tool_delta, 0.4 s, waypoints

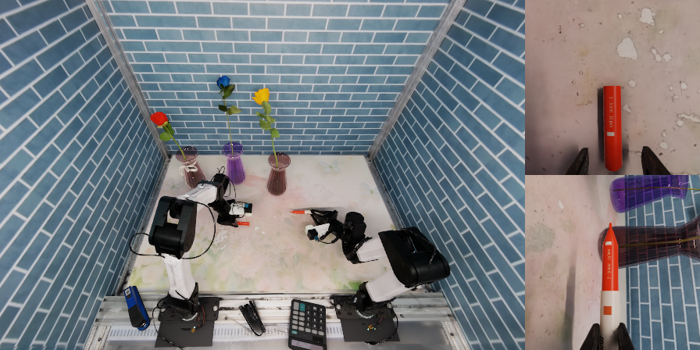R 227 799 458, -64 26 73, -1 -94 33, 14. L -104 856 450, 42 90 -6, -7 -3 -100, 40. Camera 888, 1 77 64, 100 -1 0

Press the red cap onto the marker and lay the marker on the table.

R500500500500500500486 L500500520500500500499
